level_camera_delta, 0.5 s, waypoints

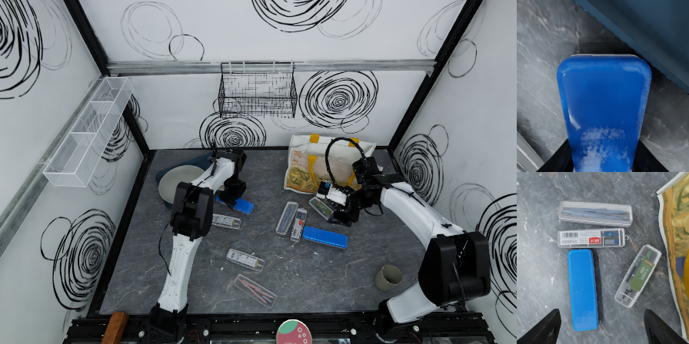R 247 753 457, -42 88 20, 36 -4 93, 77. L -101 879 579, 0 100 0, 46 0 89, 50. Camera 892, 0 77 64, 100 0 0

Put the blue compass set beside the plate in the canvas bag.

R500558466488491485501 L539417506535511500458
